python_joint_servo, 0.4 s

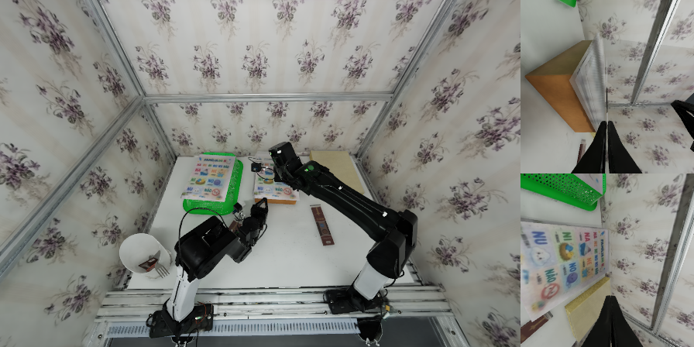R joints 34 104 98 -36 29 -63, 443 -82 271, 83 0 -56, 56 -9 82, 2. L joints -48 122 43 78 -22 -90, 380 -18 107, 91 -42 -2, 1 -3 100, 1. Camera -40 43 786, 65 -6 -76, -10 -99 0
right.servo_j([0.597, 1.817, 1.709, -0.631, 0.498, -1.092])
right.gripper.move(0.002)
left.servo_j([-0.829, 2.128, 0.750, 1.357, -0.385, -1.576])
left.gripper.move(0.001)

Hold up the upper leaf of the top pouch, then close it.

right.servo_j([0.595, 1.820, 1.711, -0.644, 0.495, -1.094])
right.gripper.move(0.000)
left.servo_j([-0.824, 2.140, 0.767, 1.384, -0.374, -1.570])
left.gripper.move(0.000)
